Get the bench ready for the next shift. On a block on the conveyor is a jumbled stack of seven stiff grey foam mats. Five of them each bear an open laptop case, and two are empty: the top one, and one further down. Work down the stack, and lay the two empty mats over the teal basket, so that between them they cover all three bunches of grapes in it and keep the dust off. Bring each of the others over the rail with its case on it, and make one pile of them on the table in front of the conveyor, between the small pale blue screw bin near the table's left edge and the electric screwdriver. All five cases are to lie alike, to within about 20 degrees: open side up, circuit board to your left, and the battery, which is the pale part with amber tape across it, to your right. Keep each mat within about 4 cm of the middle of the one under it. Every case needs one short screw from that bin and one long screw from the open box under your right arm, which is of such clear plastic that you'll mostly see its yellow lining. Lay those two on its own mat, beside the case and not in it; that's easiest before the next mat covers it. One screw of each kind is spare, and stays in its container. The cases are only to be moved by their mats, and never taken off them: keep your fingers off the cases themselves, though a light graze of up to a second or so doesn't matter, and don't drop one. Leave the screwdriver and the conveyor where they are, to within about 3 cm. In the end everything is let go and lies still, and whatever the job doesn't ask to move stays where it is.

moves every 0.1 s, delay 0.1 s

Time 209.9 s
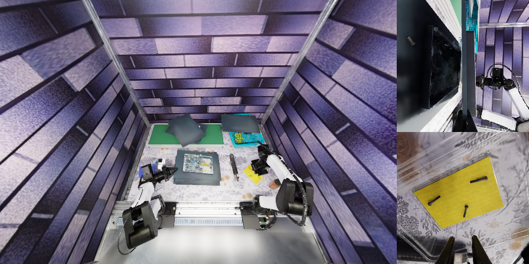C551 R600713326501600500522500402021 L464699328585521548520402508003

L504515492491502497505
L503521493491501500506
L503526494491501502500
L503528494492501503511
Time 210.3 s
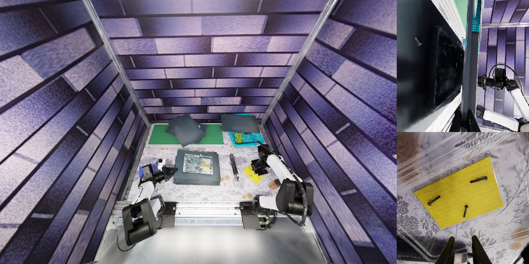C551 R600713326501600500522500402021 L464702329585524548522403510011

L503528494492501503508
L503526493492500503500
L503519493493501501500
L503517493493501500508
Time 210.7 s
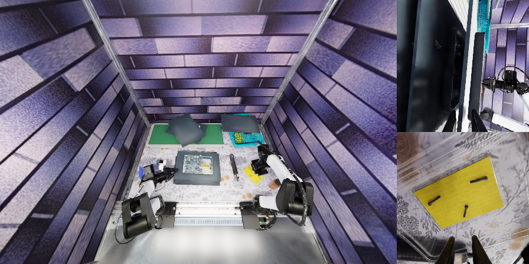C551 R600713326501600500522500402021 L464707329583530548528405512018

L504517492492501499508
L504517492492501500500
L504518492492501500500
L504518492492501500500
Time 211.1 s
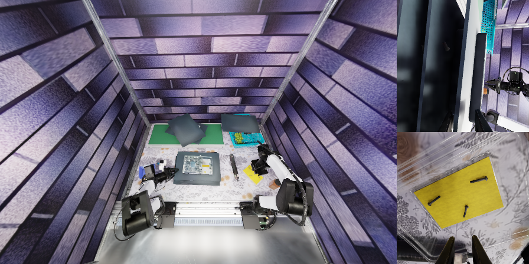C551 R600713326501600500522500402021 L464710330581533548531406512026

L504517491492501499500
L504513490493501498500
L505511490493501497500
L505510490493501497500
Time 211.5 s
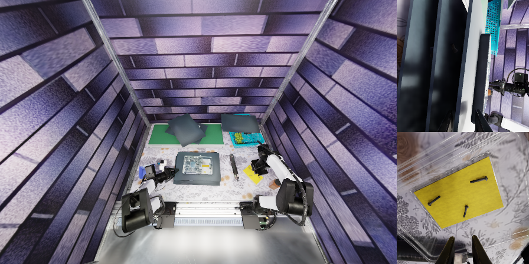C551 R600713326501600500522500402021 L463712330580535548534407513026

L505509489493501496500
L505508489492501496500
L505508489492501496500
L505507490492501496500
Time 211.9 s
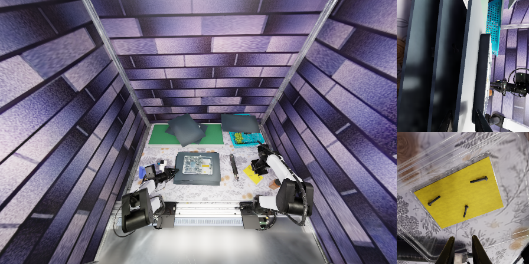C551 R600713326501600500522500402021 L463712330580536548534407513026

L504506491493501496500
L503503494495501497500
L502501496498501498500
L501500498
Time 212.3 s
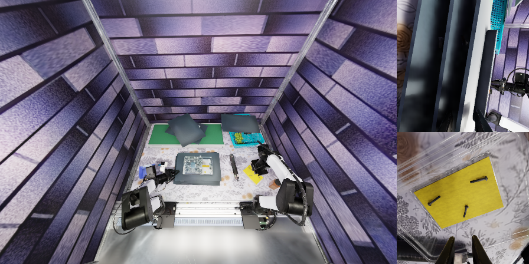C551 R600713326501600500522500402021 L464714328581537545532407518026

hold
hold
L499501493500502499500
L498502487499504499500
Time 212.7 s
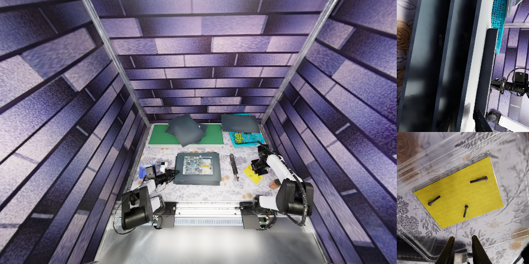C551 R600713326501600500522500402021 L465714327582536544531407518026

L493501485500503500500
L488499486501503501500
L485499486502502502500
L483498486502503503500
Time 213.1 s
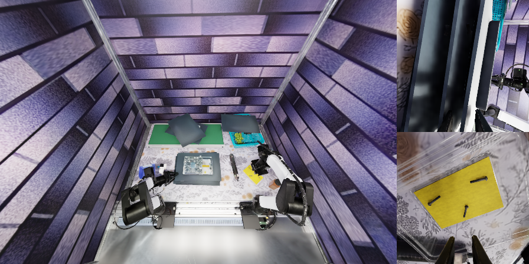C551 R600713326501600500522500402021 L462715324583535543530406518026

L483494485499502503500
L482490484495501502500
L480489489489496503500
L477490492483491504500
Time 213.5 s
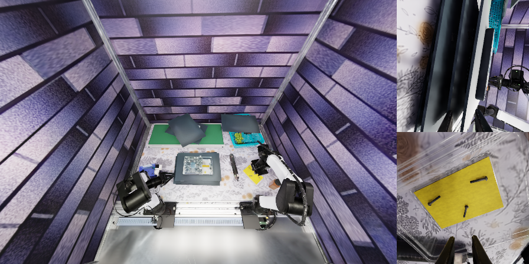C551 R600713326501600500522500402021 L455713323581535546530406519026

L478490495480487507500
L477490497478484509500
L476492498477481510500
L473494500475479509500
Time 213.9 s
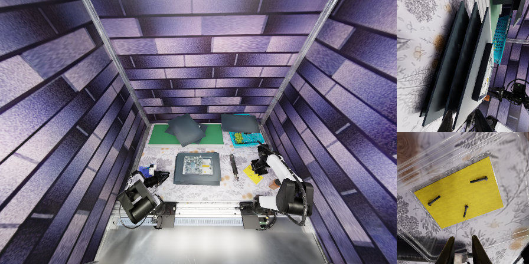C551 R600713326501600500522500402021 L447707323570548553535413534026

L470497501474477509500
L467498502475476510500
L466499503476475512495
L465499504477474513495
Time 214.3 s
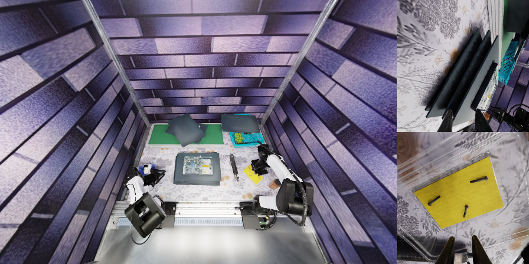C551 R600713326501600500522500402021 L439705324554564555533424556025

L463499505478474514495
L460499506479473515500
L458499507480473516500
L457499508481473517500
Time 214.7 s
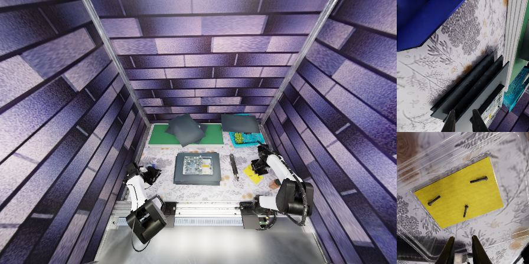C551 R600713326501600500522500402021 L433704325539577550527438574020

L457499508482473517500
L456500508482472517500
L456500508483472518500
L456500508484472518500
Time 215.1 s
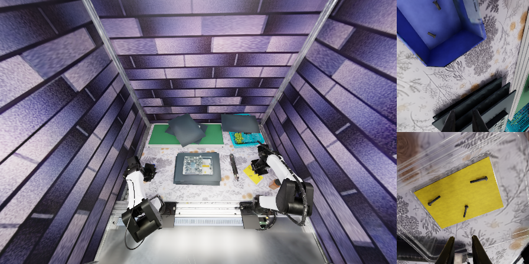C551 R600713326501600500522500402021 L426705327521589541518456588020

L456501509484473519500
L456501510485474519500
L458503510485474519500
L460503509486476518500
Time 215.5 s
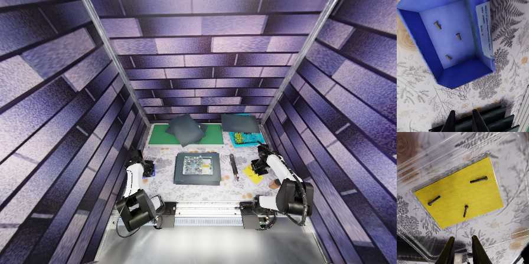C551 R600713326501600500522500402021 L417707330502597524502476597020

L466500506490480516500
L470500504492483515500
L474499503494486514500
L476500503495488512500
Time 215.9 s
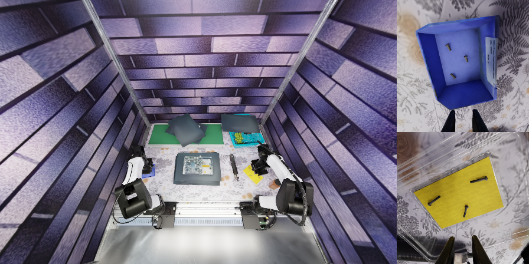C551 R600713326501600500522500402021 L412710331493599514491485599020

L477500504495489512500
L478499505496490511500
L479499505496491511500
L480499505497491511500
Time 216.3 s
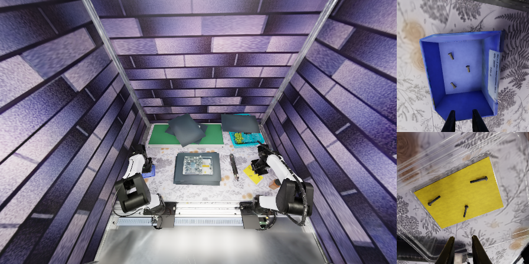C551 R600713326501600500522500402021 L410712332488599508484491598020

L482496504498493510500
L484494503499494510500
L484492503500495509500
L485493502499496509500
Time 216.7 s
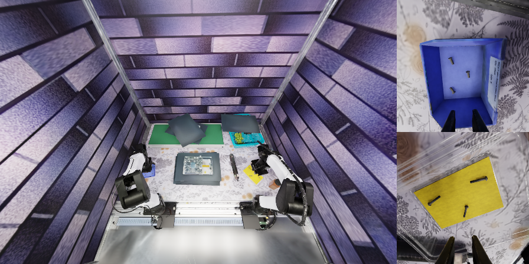C551 R600713326501600500522500402021 L409713332486599506481492598020

L486493502499497508500
L486493502499497508500
L488494501499497507500
L492497499499498505500
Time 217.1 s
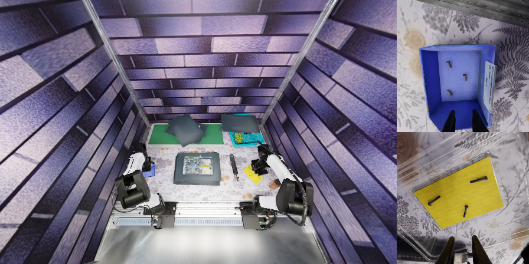C551 R600713326501600500522500402021 L406712333482598506480491598020

L495499498499499503500
L498500499
hold
hold
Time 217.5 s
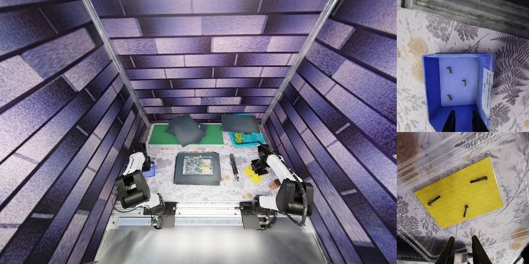C551 R600713326501600500522500402021 L405711333479598504479491597020

hold
hold
R500506502499501499500 L500505504502500500500
R499511503 L498511509503501501500
R498523504497501498500 L496522511504501501500
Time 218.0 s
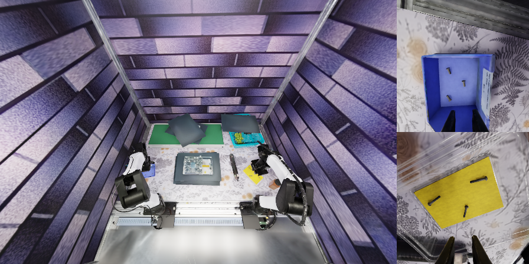C551 R600714326501600500521500402021 L405712334478597505479490597020

R497533504496499497500 L495532510503502501500
R497538501496499498500 L496537503501501500500
R499537500497499498500 L495536501500501500500
R501527498498500498500 L497526498499501499500
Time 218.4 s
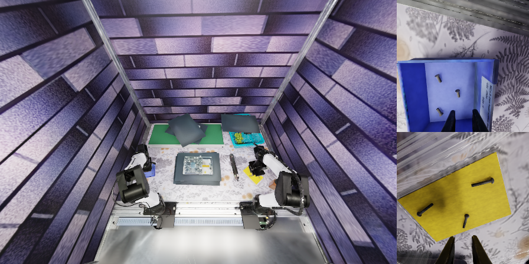C551 R599723325502600494522494403021 L404720336478597506480489597020

R500519496498500499500 L498519495
R500511497 L498511495
R500507498 L500507494
R500506498 L500505495
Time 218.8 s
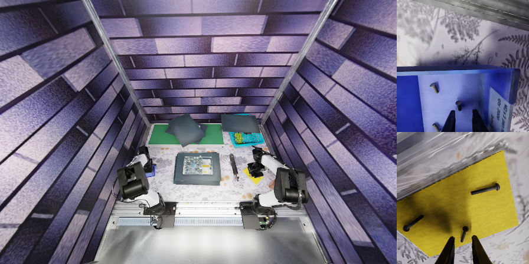C551 R599727325502600493522493403021 L403725336478597506480489597020

R500505497 L500505494
R501509499500499499500 L500508495
R501513501 L499512497500501499500
R500513499 L500513496499501499500
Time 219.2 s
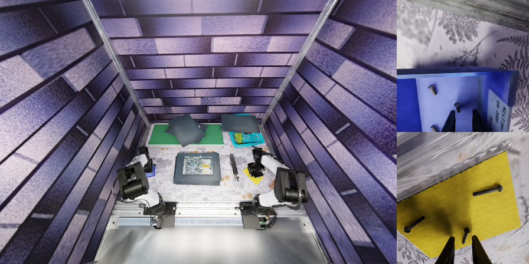C551 R599728325502600493522493403021 L403726336478597507480489597020

R500511497498500499500 L502512494498501499500
R500507497499499499479 L502508495498500499480
R500507497499500499479 L502507494498500499480
R500507494497500499493 L502506495498500498494
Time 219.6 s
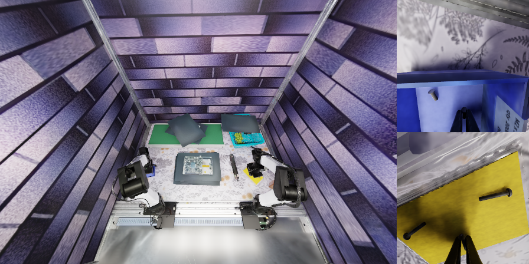C551 R599730326503600494522494403005 L403728336478597506480489597004

R500506492497500500500 L502506493
R500506492497500500500 L502506493
R500506492497500500500 L503506494
R500499490496500500499 L505499491497500498498
R499492488494500500499 L507493489496500497498
R499478490495500500499 L510479489496500498499
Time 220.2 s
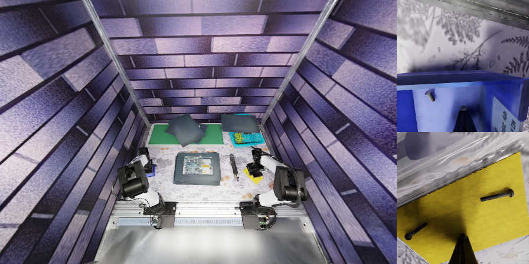C551 R599730326503600494522494403002 L403728336478597507480489597002

R499464493496500500499 L513465489496500498499
R500451502 L511450497500500499498
R500445506502500499499 L508440506504500501498
R499461500 L506455504504500501498
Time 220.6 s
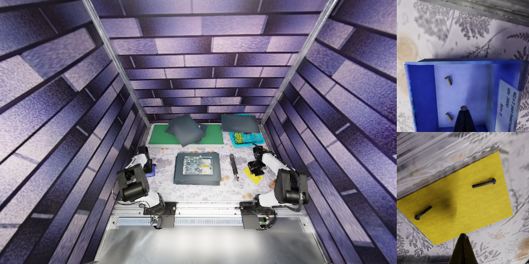C551 R599721326502600493522493403002 L405720333479598503480493598002

R499478493 L506474499
R499491490496500500499 L505488496
R500494494 L504491499
R500494498 L503491502
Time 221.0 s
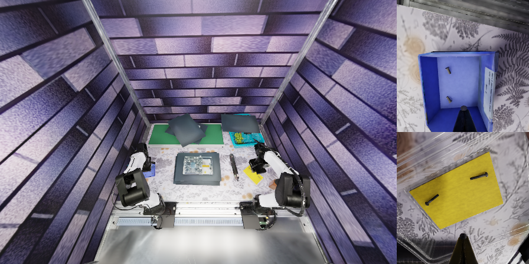C551 R599714326502600491522491403002 L406714333479598503481493598002

R500495500 L502491504
R500495501 L502491504
R500496502 L501491505
R500497502 L500493504
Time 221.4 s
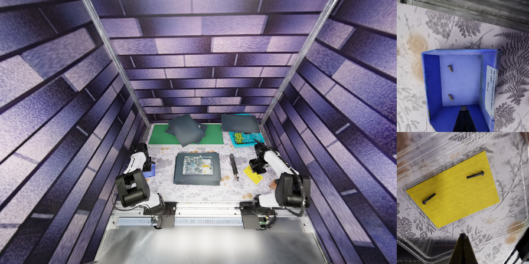C551 R599714325503600490521490403002 L406713333479598503480492598002

R500498501 L500497503
hold
hold
hold
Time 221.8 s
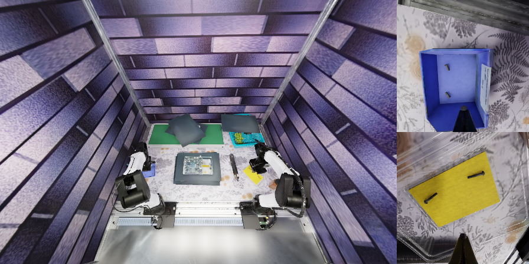C551 R599713326503600491522491403002 L406711334479598505480490598002

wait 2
R496496499 L504498498498500499498
R492492499499501500499 L509494497497499499498
R479488504500501502499 L520490499497499498498
R470485510502501503499 L528487501497499497498
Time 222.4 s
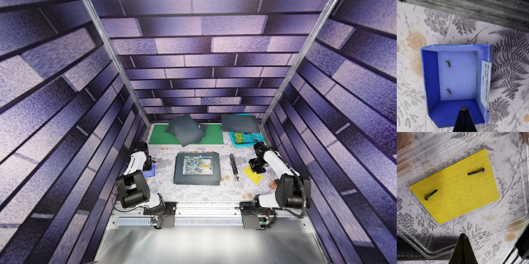C551 R597712326503600491522491403002 L408710334479598504480491598002

R475490508501501503499 L522490499498499498498
R471493508501501505499 L524491499498499497498
R467495509501501506499 L528493500498500497498
R461495511501499506499 L531492502498500497498
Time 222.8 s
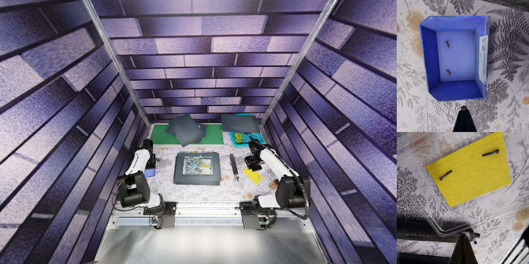C551 R589707329502600495524495403002 L416707336482598504482493598002

R456496513501498507499 L536493505498502497498
R456498514501499507499 L536494504498501497498
R455499514501498507499 L538496504497501496498
R454500516502498507499 L538500504496501496498
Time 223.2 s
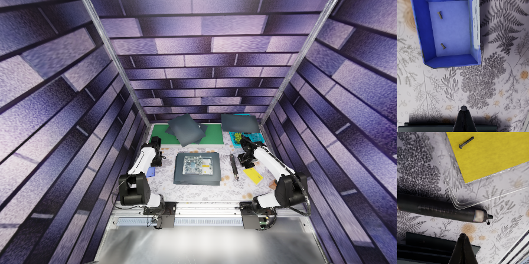C551 R576705333499600498530499405002 L428703339484599506488492599002

R453501518502498507499 L538502504495501496498
R453502519502498507499 L539503504495502496498
R453504519502497507499 L539504505495502497498
R453505518503497507499 L538505505496503497498
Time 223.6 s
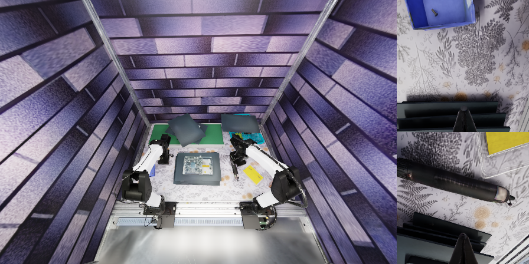C551 R561704338494600501536503407002 L444702343489599505494494600002

R452506518503496507499 L538507505496503497498
R462506515502497507499 L528507503496502498498
R463509515502497507499 L526509503496501498498
R466511514501498506499 L524511503496501498498
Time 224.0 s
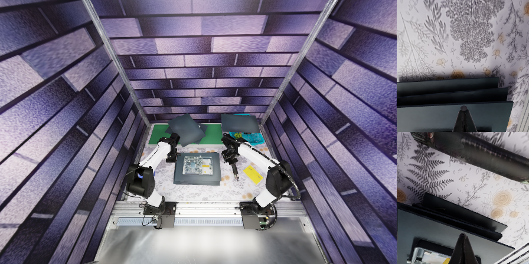C551 R550704342490599504540507409002 L454703345492600505499495600002

R465512513501497506499 L523512503496502499498
R467512512501497505499 L522512503497502499498
R475510510501498505499 L516510503497501499498
R481512509501499504499 L511511503
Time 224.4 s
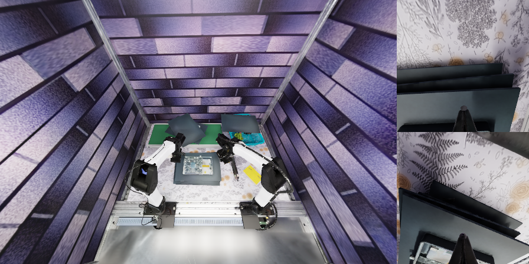C551 R541707344487599505543510410002 L462705346494600503502497600002

R485513507500499504499 L508513503498500499498
R487515506500499504499 L506514502
R487516505499499503499 L506514501
R488517504499499503499 L505515500498501500498
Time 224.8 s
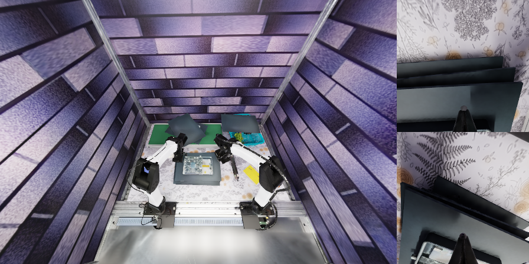C551 R538708346486599506544512411002 L464707347495600503503497600002

R489518502498499502499 L505516499
R490518501498498502499 L504518498497501500498
R492516500498499502499 L502517497496501501498
R494515500498499502499 L500515496496500501498
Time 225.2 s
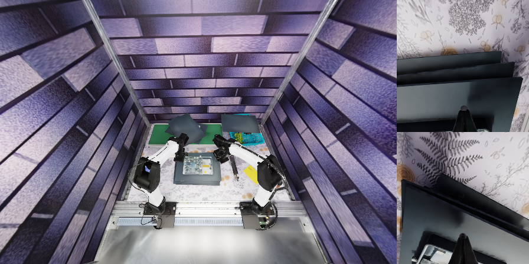C551 R536710346485599507544513411002 L466708348496600504504496600002

R496514499 L499513495496500501498
R497513498497499501499 L499511495497500501498
R497513498497499501499 L498511495497500501498
R497513498497499501499 L498511495497500501498
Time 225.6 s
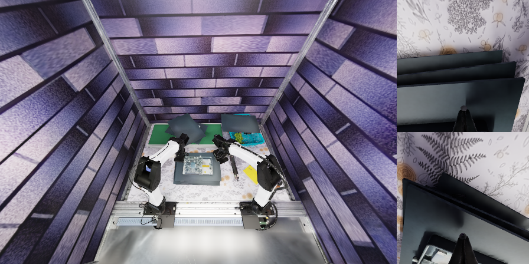C551 R536711347484599507544514411002 L467710348496600504504497600002

R498511498 L498509495497500501498
R498507499 L499506497
R498502500 L499502499
hold
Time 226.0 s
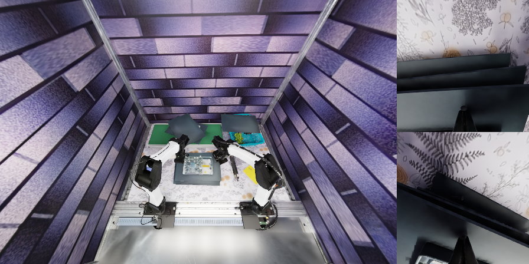C551 R535714346484599505545511411002 L466712347495600501504499600002

hold
hold
hold
R501500500500500500516 L500501499499500500515
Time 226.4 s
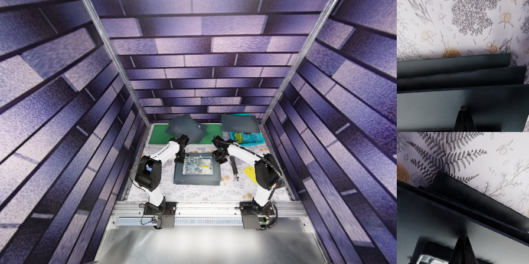C551 R535714346483598505545512411002 L466712347495600501504499600002

R501500500500500500516 L500501499499500500516
R501500500500500500512 L500500499499500500512
hold
hold
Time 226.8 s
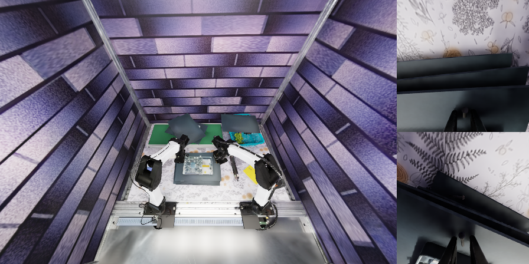C551 R535714346483599505545512411017 L466712347495600501504500600017

hold
R502495498499500499500 L499495498
R503491496 L498491496498500501500
R498482501502498502500 L493484494
R493472507506495506500 L488477495499500502500
R487464515511493512500 L475475495501497503500
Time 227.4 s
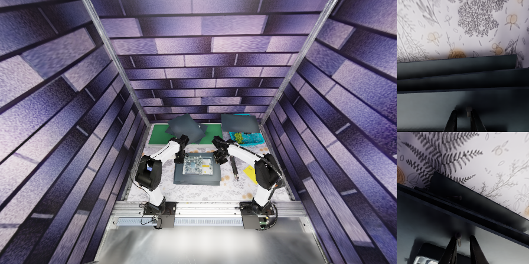C551 R535714346484599504545511411017 L466711345494600498504503600017

R483459521516491517500 L462474496503495504500
R484463519515492516500 L465478497504495504500
R486469521515492516500 L461485493503495506500
R488476518514492515500 L459493489501495507500
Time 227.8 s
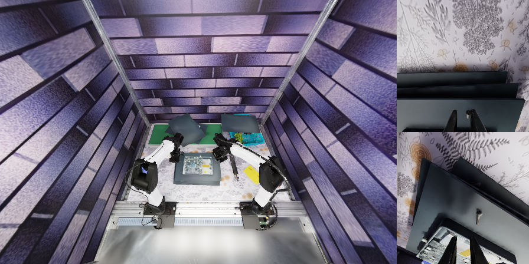C551 R531706349472595511550525417017 L457706345493600499498501600017

R489479517514492514500 L455495488500494507500
R488477518516492516500 L452494489501493508500
R486473521517492517500 L452494490502494508500
R487473521517492517500 L454496489502494508500
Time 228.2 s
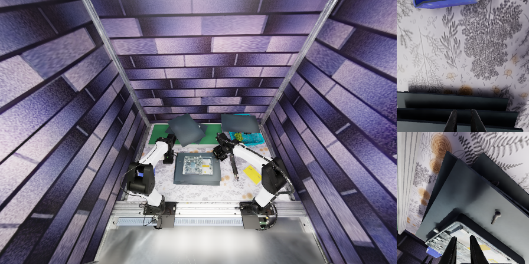C551 R529705352461590517551537423017 L445706341488599496489503599017

R485472523518492517500 L453497490502494509500
R485473523518491517500 L453498492502494509500
R485472522518491517500 L454498494503495509500
R485471523519491518507 L452499494503495509500
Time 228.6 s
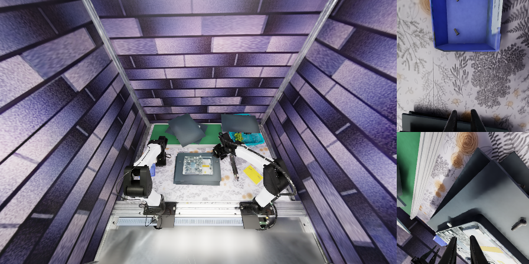C551 R526702357447581524550553432017 L430707336483598492478504598017

R486471522519491518507 L451499494504495509500
R486471521519491518500 L452499494504495509500
R485469522520491518500 L452501495504495509500
R485470523520491518500 L452503497504495510500
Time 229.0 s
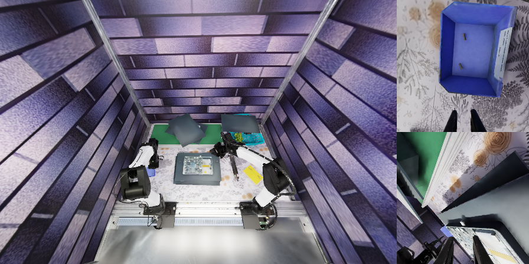C551 R523701361436572527547565440023 L418709333480597490470504595017

R486471522519491517500 L454504498504496510500
R486474524520490519507 L463504495502496508500
R485478526521489520507 L472504492500496506500
R485481526522487521506 L482503494500497504500
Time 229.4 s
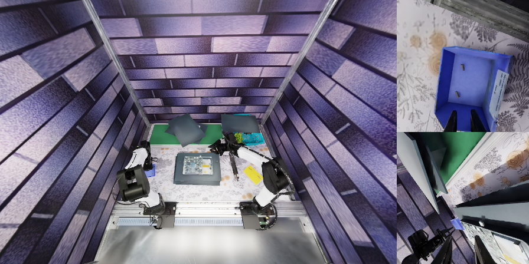C551 R520696367424557531540578452028 L407711330476596490463500593017

R485479527524487522500 L488501497500499504500
R486478527525487523500 L491500500500500504500
R488479527526487523500 L492499500500501504500
R489484526524487522500 L492499500500501504500
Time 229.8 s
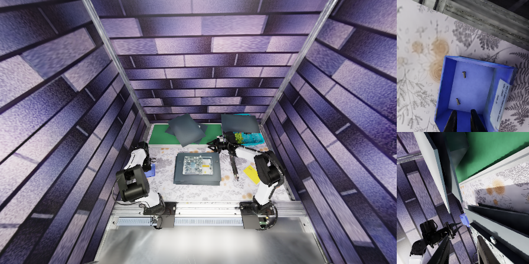C551 R516698375412536530527591470032 L405712329476596489461501592017

R491485523523488521500 L492499500500500504500
R492481518520490518500 L493499500500500503500
R492474517519492516500 L495499500
R493470516518493514500 L497499500
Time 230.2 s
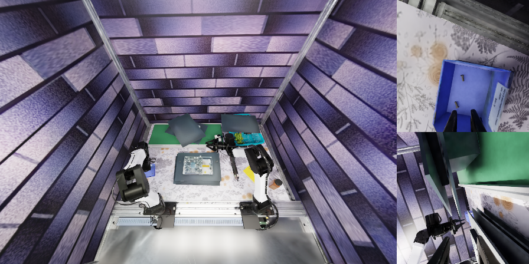C551 R514703380405520526515597480032 L403712329473596489462500592017

R494473515517494512500
R496480513514495510500
R497484511511496509500
R497485511511497508500
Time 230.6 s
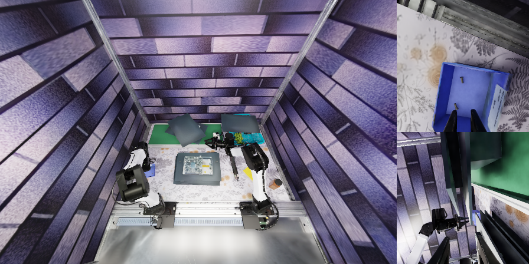C551 R512701384403510523508599489032 L403712329472595489462499592017

R497486511511497508500
R498485510510497507500
R500485508508498505500
R501484505507499504500
